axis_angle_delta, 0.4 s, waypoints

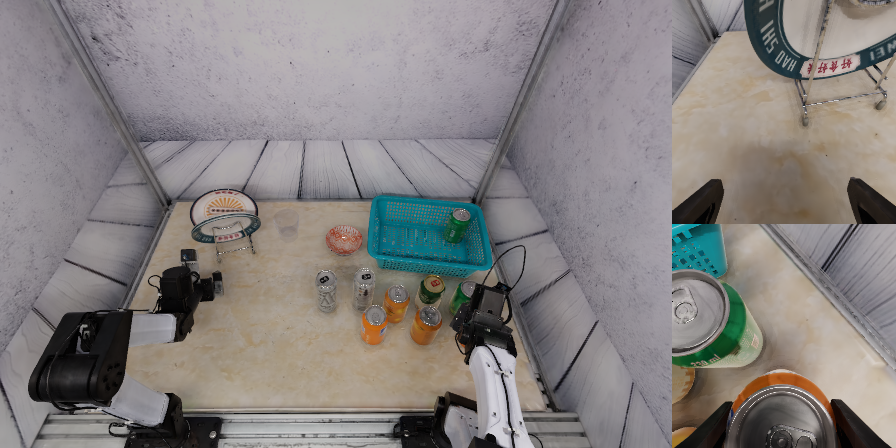R 220 -419 95, 48 -40 -78, -63 -78 1, 66. L 384 329 70, 86 12 -50, 11 -99 -6, 88. Camera -140 -64 884, 66 0 -75, 0 -100 -1

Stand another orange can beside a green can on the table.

right position: 0.1 0.1 0.1; rotation: 0.06 -0.65 0.76 0.9; gripper: 8.3
left position: 0.0 0.0 0.0; rotation: 0.86 -0.21 0.46 0.1
